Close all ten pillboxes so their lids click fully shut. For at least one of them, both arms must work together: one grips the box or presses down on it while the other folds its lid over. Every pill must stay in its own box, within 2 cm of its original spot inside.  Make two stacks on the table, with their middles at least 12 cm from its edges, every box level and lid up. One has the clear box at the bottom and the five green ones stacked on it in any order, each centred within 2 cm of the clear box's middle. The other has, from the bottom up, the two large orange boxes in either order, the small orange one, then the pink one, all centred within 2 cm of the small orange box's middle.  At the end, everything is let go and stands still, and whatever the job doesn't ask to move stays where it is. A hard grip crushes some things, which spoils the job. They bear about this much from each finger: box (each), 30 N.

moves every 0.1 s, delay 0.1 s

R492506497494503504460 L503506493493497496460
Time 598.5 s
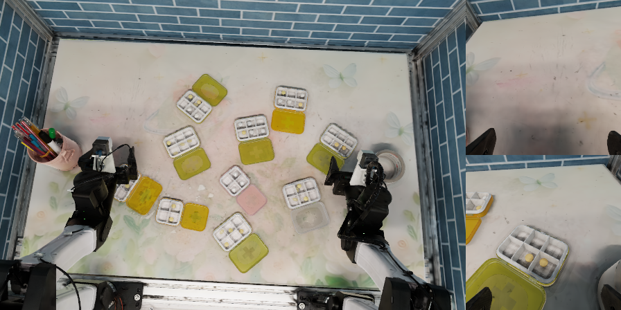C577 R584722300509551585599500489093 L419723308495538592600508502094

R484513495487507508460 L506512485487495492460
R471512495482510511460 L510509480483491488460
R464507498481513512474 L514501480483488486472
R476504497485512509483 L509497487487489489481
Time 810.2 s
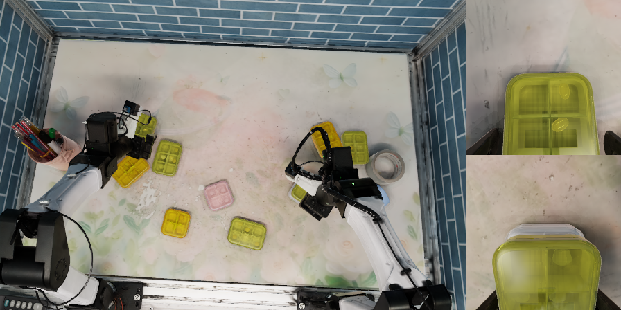C577 R555728279490599506558500582070 L433735323521574564596498471088

R498507502 L500507500501498500489
R498507501 L500505499500498500493
R498507500 L500505498
R499506500 L500505498
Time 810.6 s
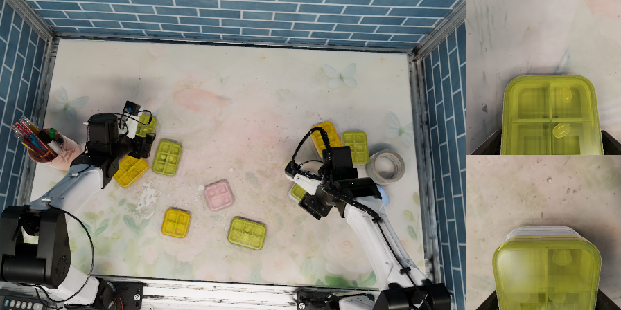C577 R554728280490599506558501581070 L433736324521573565596499471078

R500504500 L500505498
R500504500500501499519 L499505498499499500489
R500504500500500499519 L499504498499499500489
R501503499500500499511 L499503498499499500494
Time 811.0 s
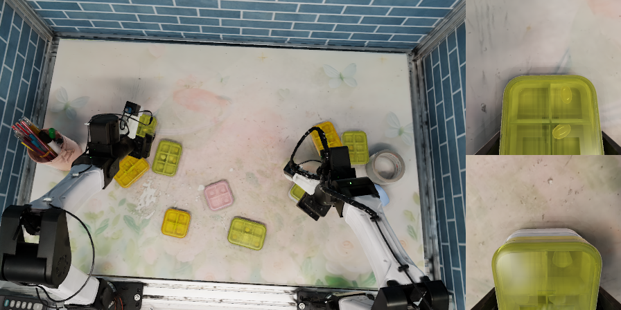C577 R554729280491599506559501581082 L433736324520573566596499472072

R502499500 L499503497
R502498500 L500503497
R501497500 L500503497
R501497500 L500503497499500500507
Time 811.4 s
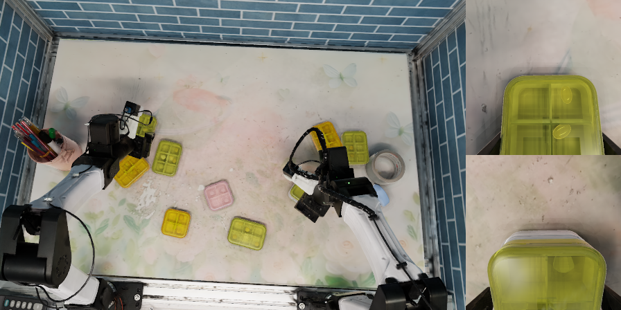C577 R554730280491599506559500581088 L433736324520572566596499472071

R501498500 L500503497
R501492500 L500503497
R501487500 L500503497
R500478500 L499496491495501501500
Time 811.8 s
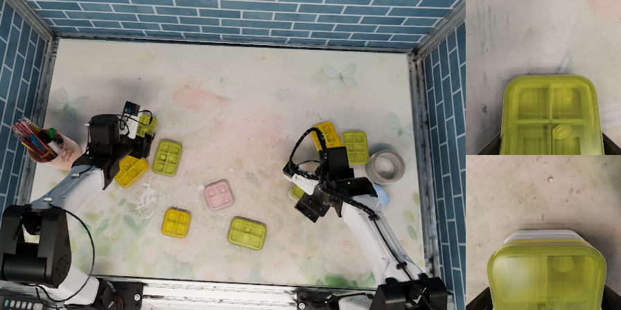C577 R554730279491600505559501581088 L433736324520572566596499472071

R500470503 L499489486492501501500
R501461500500502500500 L501475486493501501500
R503457494496504499500 L504462488495502501500
R505461501496508499500 L516454492500505501500
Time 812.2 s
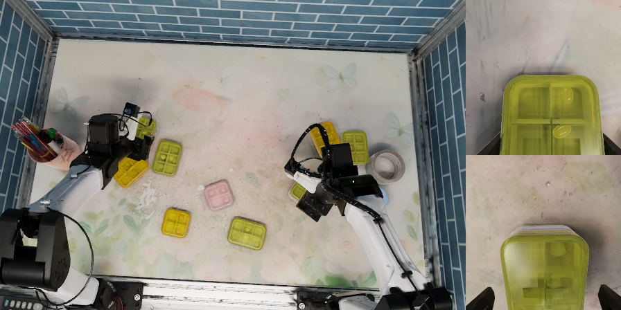C577 R554723280492599506559500580088 L433736320520577561596497472071

R506467510498511500500 L528447498506508500500
R506479511499510500500 L526452503509508499500
R508489518498511500493 L529459502509508499500
R511497525497513499493 L532464500509509498500
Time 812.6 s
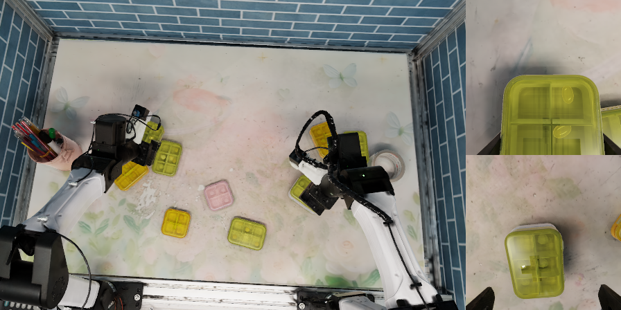C577 R555712284492599507566500575086 L441729315524579557593497465071

R513498534497514499500 L538465497509510498500
R515498540498515500500 L543464495509511498500
R515497542499516500500 L543465493509511498500
R516498542499517500500 L541468492508510498500
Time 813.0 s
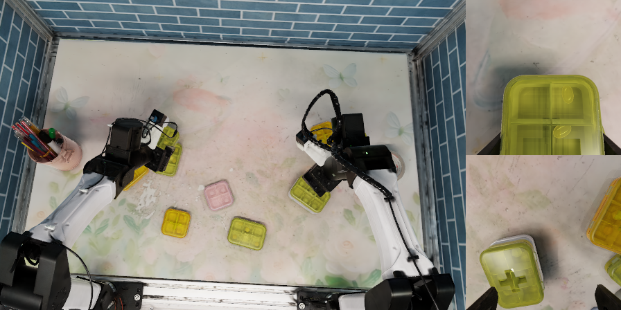C577 R559712294493600506574501567082 L452727311530578554589497455071

R511500527498513500500 L528470497508506497500
R511501527498512500500 L528470497507506497500
R512502529498512500500 L531469496507507497500
R514502539500514500500 L538469493507509497500
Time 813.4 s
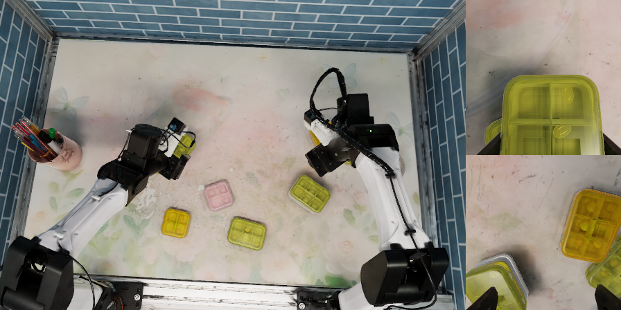C577 R562712305494600507582501557082 L462726306535579551584497446071

R512503529500511500500 L532468498508507496500
R511508527500511500500 L534465500509507495500
R511512528500511500500 L536464501509508495500
R512516538502513500500 L543463498509509495500
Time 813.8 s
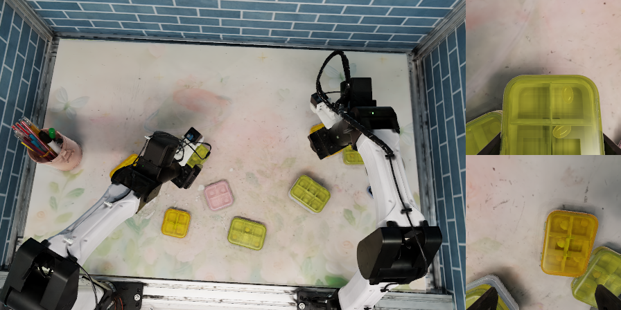C577 R565713314495600509588500548082 L471726300539580547579497439071

R511514529501510500500 L536464501509508495500
R509516520500508500500 L535469500507507495500
R508515515500506500500 L536473498506508495500
R507517516501505500500 L543474496506509495500
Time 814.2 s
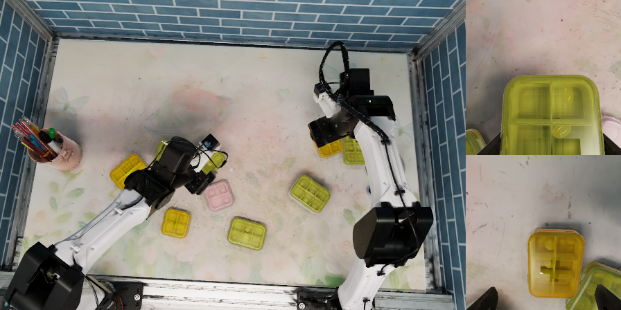C577 R567718321496600508592501540082 L482722296544578544573498431071

R507515515501504499500 L537477498506508496500
R506510512501503499500 L537480496505508496500
R505504510 L537481496504508496500
R505500509502502500500 L543480494504510496500
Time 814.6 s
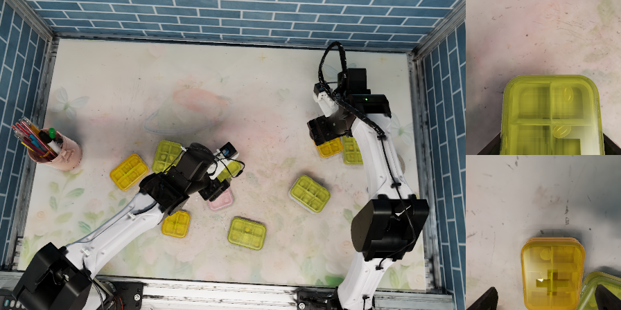C577 R568723323496600507593501538082 L492721291549577540565498424071

R504501508 L536480497504508496500
R504501507 L537480495504508496500
R504502506 L539481493504509496500
R503503503 L545481491504511495500
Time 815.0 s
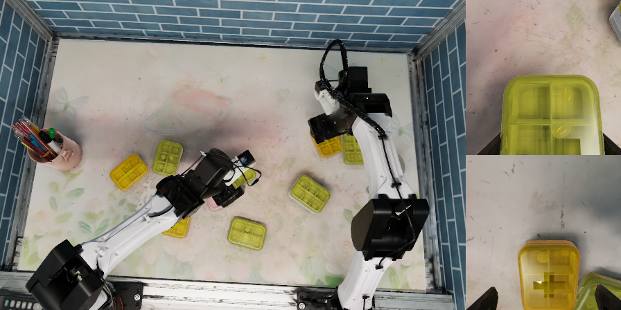C577 R568722324497600508593500537082 L502721287552578536558498419071

R501502501 L537481494504509495500
L537481493504509495500
L540481492503510495500
L547481490503512495500
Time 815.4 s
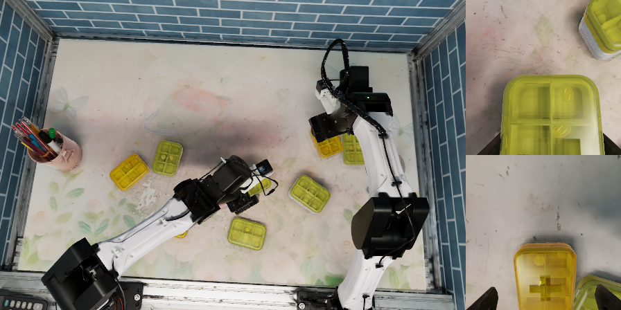C577 R569723325497600509593500536082 L513722282555578531551498414071

L538480492503510495500
L537481490503511495500
L535481492503510496500
L538481493503510495500
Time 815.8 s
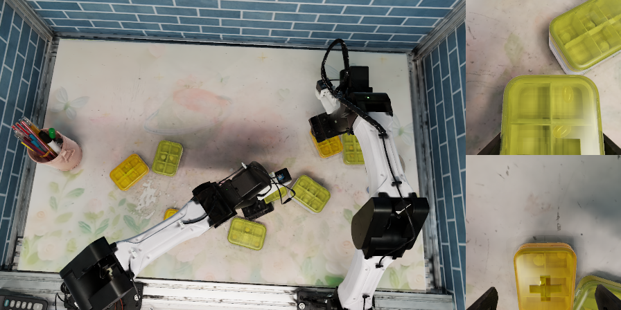C577 R569723325497600509593500536082 L522722278557578526544497410071

L535481493503510495500
L526482494503508495500
L523481498503507495500
L521480500504506494500
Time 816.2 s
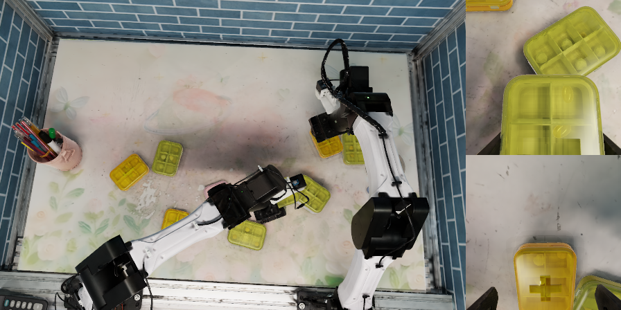C577 R569723325497600509593500536082 L530722275559578522538497407071

L523479501504506494500
L522479500504506494500
L522478501504505493500
L521479501504505493500
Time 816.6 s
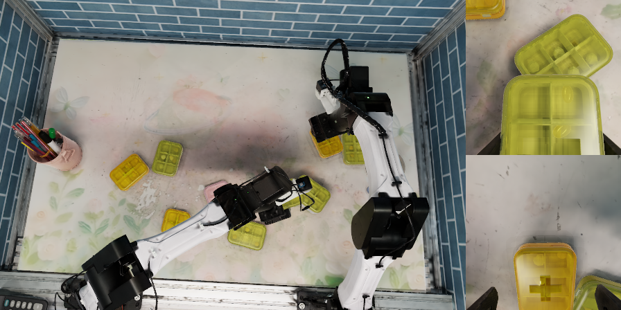C577 R569723325497600509593500536082 L533722274560578521535498406071

L520479501503505494500
L521479502503505493500
L518479502503504494500
L514480502503504494500
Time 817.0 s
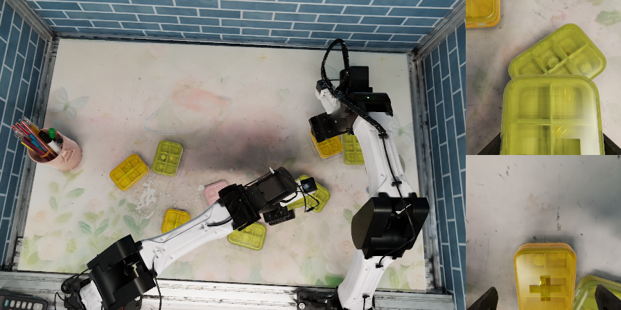C577 R569723325497600509593500536082 L536721273560577520534498406071

L512480502503504494500
L512480503503503494500
L512480503503503494500
L512480503504503494500
L511482503503503495500
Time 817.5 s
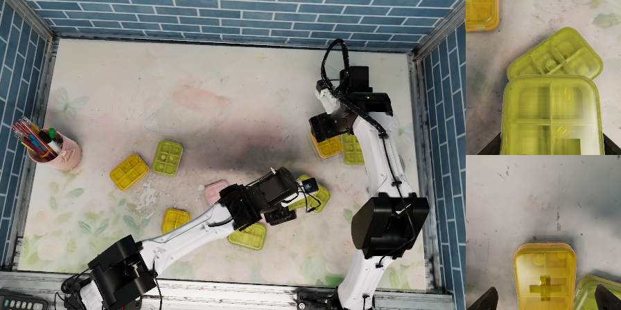C577 R569723325497600509593500536082 L537720273561577520533498406071

L508487502503502496500
L505491502502502497500
L502496501
L501497500
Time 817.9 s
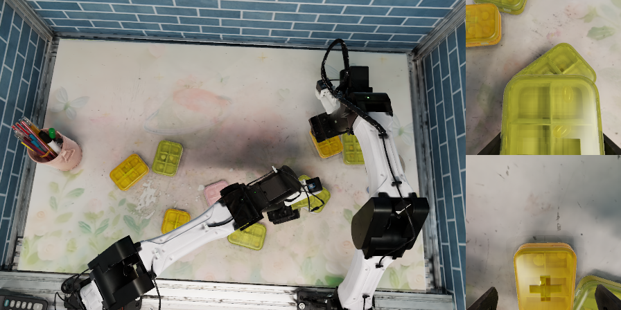C577 R569723325497600509593500536082 L539717274564574520531499405071

L501497501
L500498501
hold
hold
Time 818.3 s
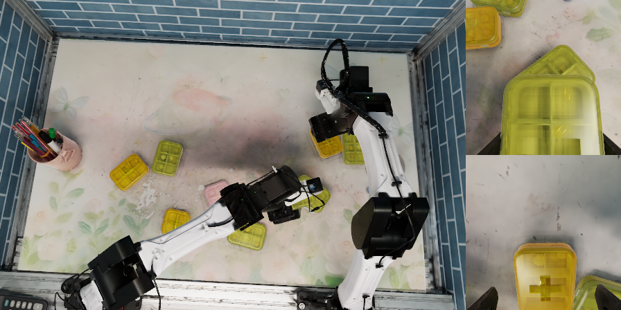C577 R569723325497600509593500536082 L539717274565574520530499405071

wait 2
L510503502
L522507503
L533512505
L536521504499501502500
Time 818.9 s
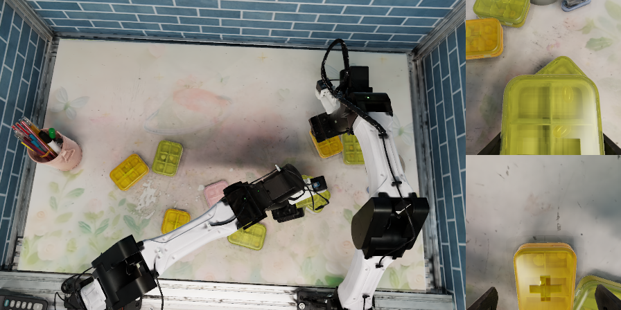C577 R569723325497600509593500536082 L546715276568570521529500404071

L525530502497500505500
L515533502497499505500
L504530501497498505500
L499526500498498504500
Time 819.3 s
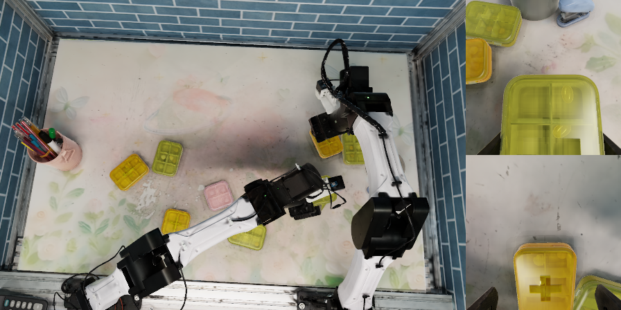C577 R569723325497600509593500536082 L553722276567571519527500404071

L499518500498498503500
L499514500499498503500
L499514500499498503500
L499514500498498503500
L499514500498498503519
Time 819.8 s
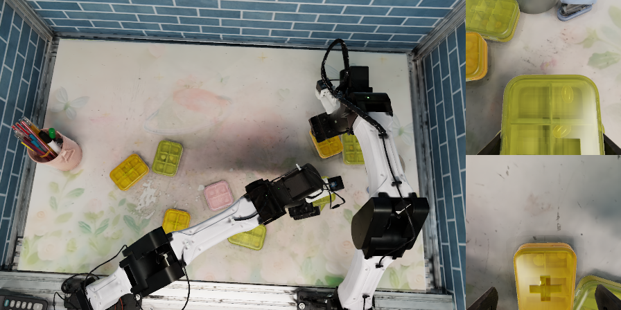C577 R569723325497600509593500536082 L553722276567572519527499404071

L499514500499498503519
L499512500499498502512
L499508500
L499504501
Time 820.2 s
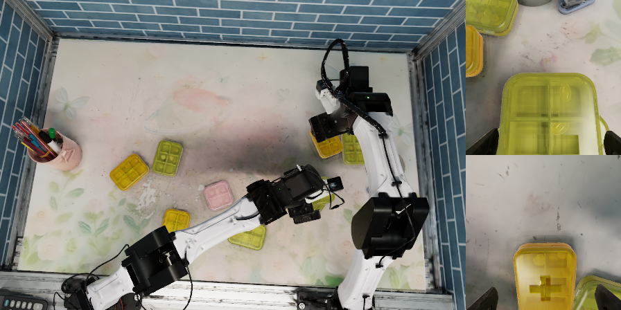C577 R569723325497600509593500536082 L553725276566573519528499404088

L499504500
L499503500
L499503500
L499498499
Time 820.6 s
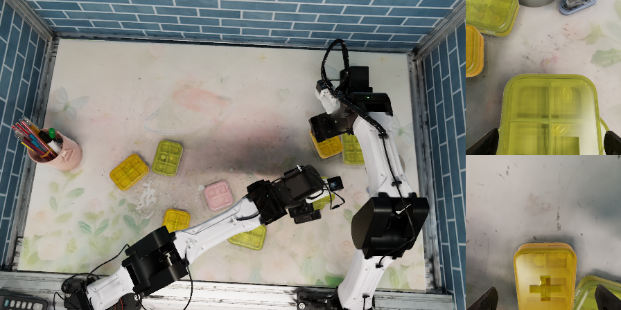C577 R569723325497600508593500536082 L553725276566573519529499404088

L499492499
L499484499
L499476499
R501509499 L493468499499499503500
R501518498 L485464498499499505500
R501524498 L473463501500497505500
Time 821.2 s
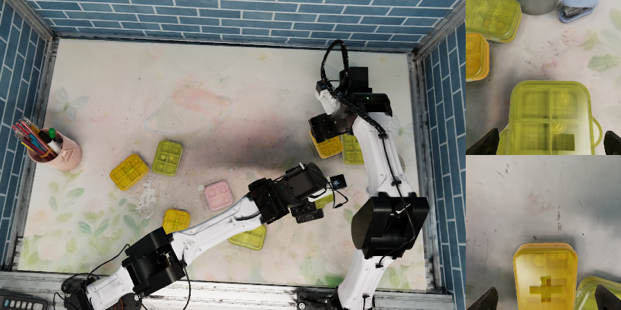C577 R569725324497600507593501536082 L554720277565573519529499404088

R501522502 L463461505501495504500
R501513507504499500500 L467462504502496502500
R501509509505499500500 L462462508503496501500
R501508509504500500500 L456468510503495501500
